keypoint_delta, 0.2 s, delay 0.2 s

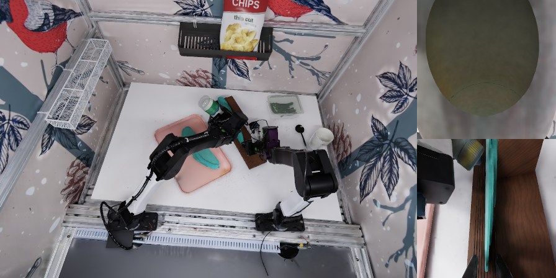R 195 932 509, -49 69 54, 87 30 40, 17. L 54 828 627, -29 29 91, -67 62 -41, 62. Camera 969, 2 87 50, 100 -2 0

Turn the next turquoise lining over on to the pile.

R500500500504501502496498498 L500501500527475517473526484
